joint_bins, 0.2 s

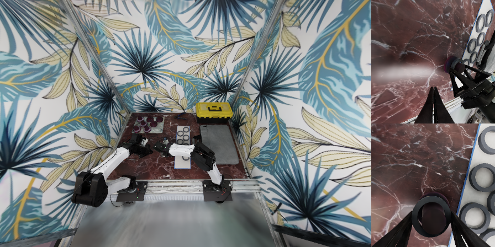R joints 63 118 83 -36 22 45, 256 72 38, 44 10 -89, 25 -97 2, 65. L joints -9 68 40 -41 23 -31, 229 197 83, 23 -45 -87, 23 -84 49, 0. Camera -110 -56 888, 62 -2 -79, -2 -100 2

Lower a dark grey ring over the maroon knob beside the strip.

128 128 123 133 128 128 165 128 128 128 129 128 128 0
